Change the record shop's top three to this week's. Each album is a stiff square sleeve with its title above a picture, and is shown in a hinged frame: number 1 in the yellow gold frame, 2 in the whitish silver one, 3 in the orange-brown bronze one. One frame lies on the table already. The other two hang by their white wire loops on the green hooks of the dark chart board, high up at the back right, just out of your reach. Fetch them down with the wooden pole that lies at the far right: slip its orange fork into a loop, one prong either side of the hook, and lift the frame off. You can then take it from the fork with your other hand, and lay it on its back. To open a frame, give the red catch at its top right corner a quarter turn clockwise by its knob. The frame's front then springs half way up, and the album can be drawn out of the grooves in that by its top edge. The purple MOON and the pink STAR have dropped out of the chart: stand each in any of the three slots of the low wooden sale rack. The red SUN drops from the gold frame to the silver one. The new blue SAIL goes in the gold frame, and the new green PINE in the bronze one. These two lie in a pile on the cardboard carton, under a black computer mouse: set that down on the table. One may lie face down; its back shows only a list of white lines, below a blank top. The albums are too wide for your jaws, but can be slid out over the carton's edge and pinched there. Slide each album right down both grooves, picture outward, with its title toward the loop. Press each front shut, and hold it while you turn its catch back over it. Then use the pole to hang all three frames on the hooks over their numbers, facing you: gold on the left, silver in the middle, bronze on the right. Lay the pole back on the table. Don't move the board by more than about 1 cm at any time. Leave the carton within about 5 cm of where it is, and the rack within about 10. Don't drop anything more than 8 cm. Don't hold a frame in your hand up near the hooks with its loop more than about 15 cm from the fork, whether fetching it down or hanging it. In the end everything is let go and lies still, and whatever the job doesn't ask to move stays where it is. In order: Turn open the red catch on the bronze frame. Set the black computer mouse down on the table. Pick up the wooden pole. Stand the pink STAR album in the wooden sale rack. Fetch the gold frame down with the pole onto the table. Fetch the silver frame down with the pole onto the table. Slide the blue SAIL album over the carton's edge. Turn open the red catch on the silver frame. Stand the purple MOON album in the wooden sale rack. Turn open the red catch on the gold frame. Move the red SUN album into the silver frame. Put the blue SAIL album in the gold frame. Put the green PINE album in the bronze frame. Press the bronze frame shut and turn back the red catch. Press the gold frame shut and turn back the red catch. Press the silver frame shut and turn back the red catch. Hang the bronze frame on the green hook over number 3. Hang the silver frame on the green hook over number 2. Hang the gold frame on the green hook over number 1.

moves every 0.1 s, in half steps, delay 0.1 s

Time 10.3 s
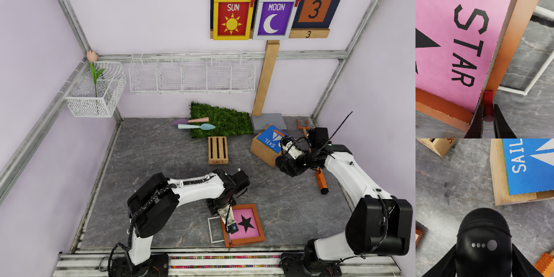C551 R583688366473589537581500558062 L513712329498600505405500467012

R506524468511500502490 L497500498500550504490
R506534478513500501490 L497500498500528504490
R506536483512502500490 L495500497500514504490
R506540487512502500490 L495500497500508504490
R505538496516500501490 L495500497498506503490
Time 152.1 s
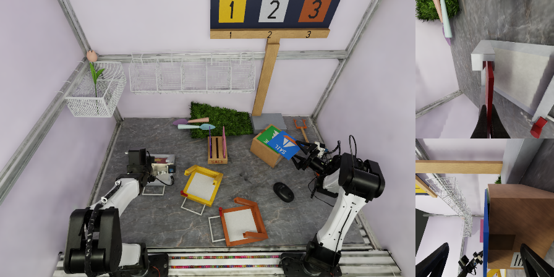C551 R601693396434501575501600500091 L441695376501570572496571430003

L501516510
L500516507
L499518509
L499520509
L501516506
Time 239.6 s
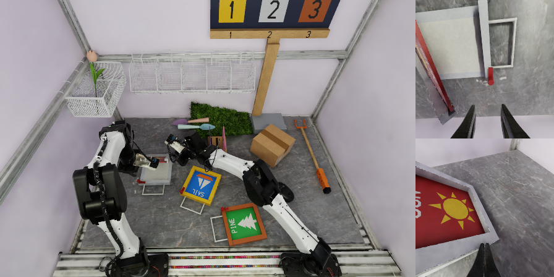C551 R457706396423555533539499592000 L425694364499600499491499400031

R494464499503498507500
R498468499
R502474501
R502484504
R505502503
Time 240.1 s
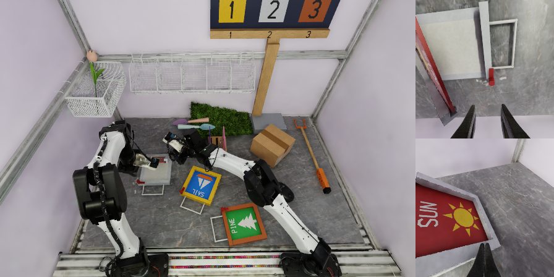C551 R455700395420551532536498593000 L425694364499600499491499400031

R507516504
R505520503
R505518503
R505518503
R505518503
R505518503
R505518503
R504518500
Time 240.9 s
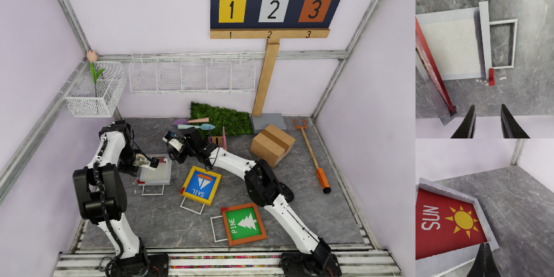C551 R455698396420550533537498593000 L425694364499600499491499400031

R504516500
R504514500
R503514499
R501514498
R501514498
R503512499
R501512498
R501512498
R500510500
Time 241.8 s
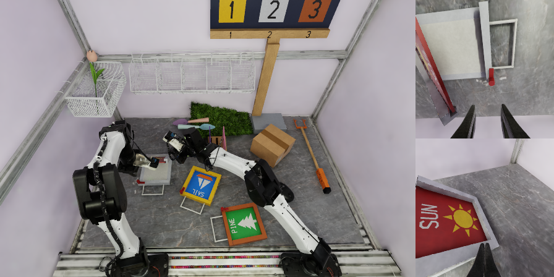C551 R455699396420551533537498593000 L425694364499600499491499400031

R500508500
R500508500
R500508500
R500506500
hold
hold
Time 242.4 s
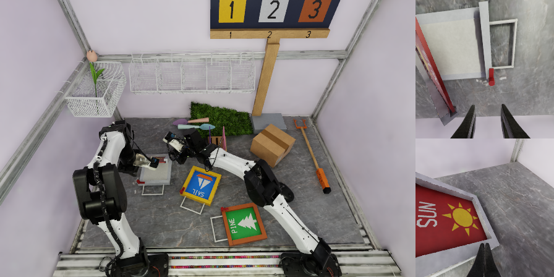C551 R455700396421551533537498593000 L425694364499600499491499400031

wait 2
R487504487502494501500
R475510475502488501500
R477518465502488501500
R478520456502490501500
R482518449502490504500
R484520443502492501500
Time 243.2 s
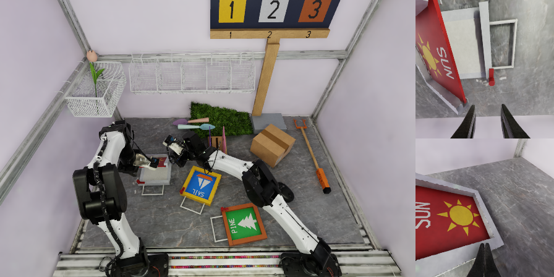C551 R454706394421552531536499593000 L425694364500600499491499400031

R486512447502492501500
R487504457503494502500
R485494463502494504500
R489492468
R491498469
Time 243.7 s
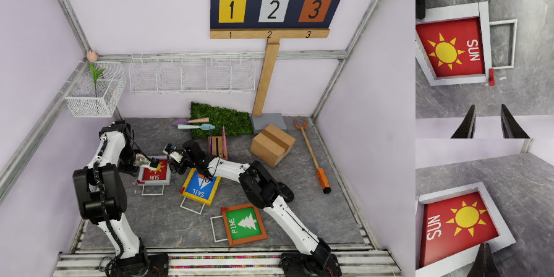C551 R454711389419550531534498594000 L425694364500600499491499400031

R491504469
R492508467495496497500
R493514465496496495500
R493520465494496494500
R495522466494496494500
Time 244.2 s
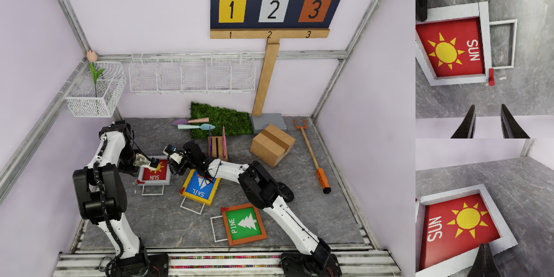C551 R453711388418548532534496594000 L425694364500600499491499400031

R497522467493496493500
R498522466493496493500
R498522466491496492500
R498522466492496490500
R499522467490496489500
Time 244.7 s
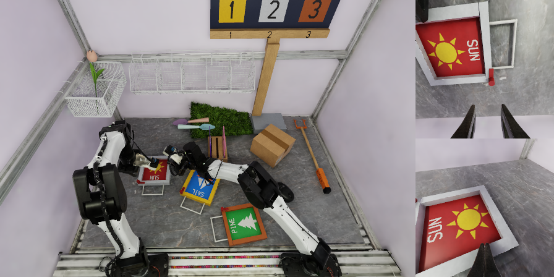C551 R453711388417546533535496594000 L425694364500600499491499400031

R499520467490496489500
R498522468490496489500
R500520474491496492500
R503520483493498493500
R506518490493498496500
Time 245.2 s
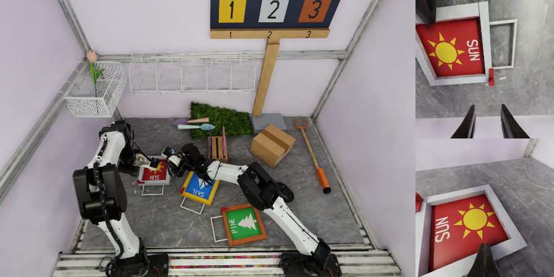C551 R452711385418548531534496594000 L425694364500600499491499400031

R506518494495498497500
R506516494495498497500
R505516496
R505516496
R505516496
R505516496
R505516496
R505516496
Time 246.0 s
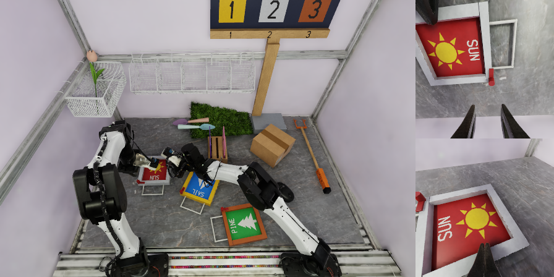C551 R452711385418548530533497594000 L425694364500600499491499400031

R504514498
R506514499
R506514499
R506514499
R504514498
R506514499
R504514498
R506514499 L496524495
R506514499 L494548491500496500500
R506514499 L493568489
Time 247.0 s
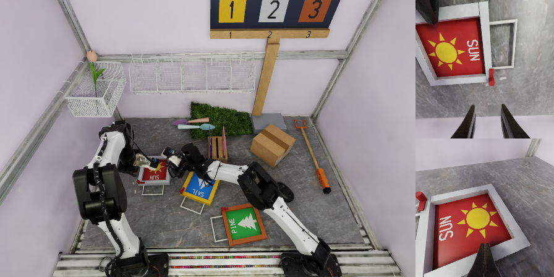C551 R452711384417548529532497595000 L425694363500600499491499400031

R504514500 L491570492502494501500
R504514500 L488554500504494500500
R504514500 L487546506506494501500
R504514500 L489542507504494500500
R504514500 L491542504
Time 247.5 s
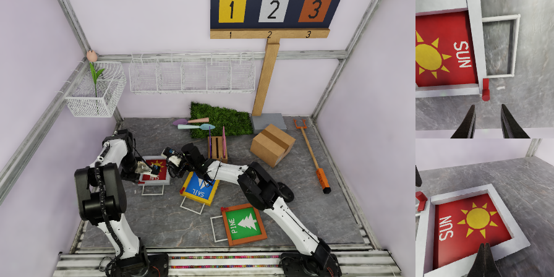C551 R452711384417548529532498595000 L425704361500600499492499400031

R503514499 L493538500
R504514500 L494540499
R504514500 L495540497
R504514500 L495542497
R504514500 L496544495
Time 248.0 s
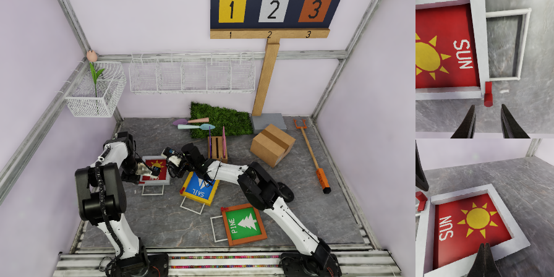C551 R452711384417548529532498595000 L424706362499600501493501400031

R504514500 L496544495
R504514500 L497540493
R504514500 L497534493
R504514500 L495530492
R504514500 L496530491494496499500
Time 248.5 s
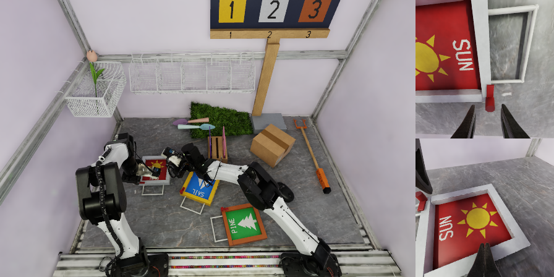C551 R452711384417548529532498595000 L424708362499600502493502400031

R504514500 L496530491494496499500
R504514500 L498526492
R504514500 L499516497
R504514500 L500506500
R504514500
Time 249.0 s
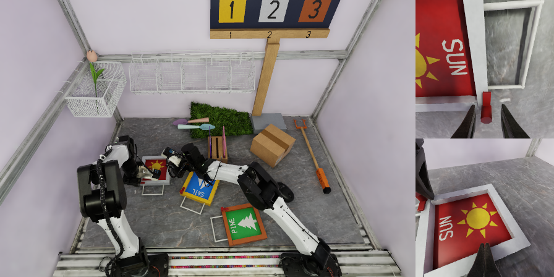C551 R452711384417548529532498595000 L424712361499600500495500400031

R504514500
R504514500
R504514500
R504514500
R504514500 L501498498500502500468
R504514500 L500498500500502500468
